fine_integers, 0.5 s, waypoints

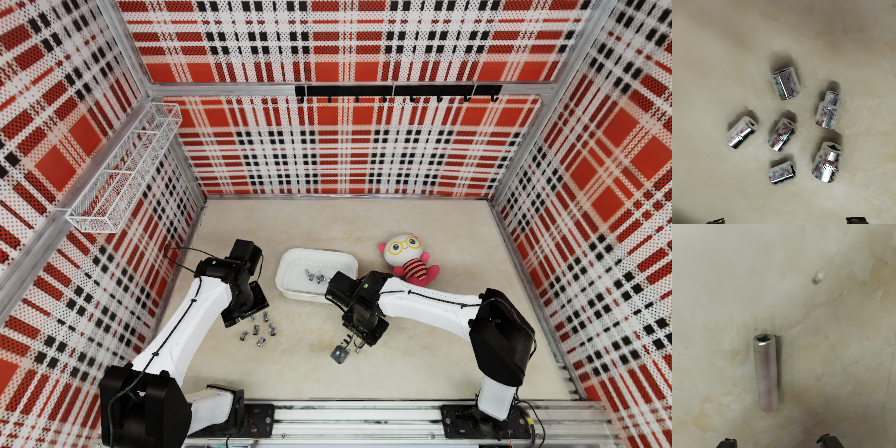R 191 -18 62, 1 1 -100, 64 77 2, 35. L 222 282 127, 12 8 -99, 51 -86 -1, 49. Camera -114 51 886, 64 0 -77, 0 -100 0
19089,-1835,6217,10651,29458,200,3485,22179,28159,12660,-29774,-8222,-2056,4943

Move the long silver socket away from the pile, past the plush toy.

18492,-2192,5157,10388,29610,-241,3365,22179,28158,12660,-29749,-8240,-2069,4984
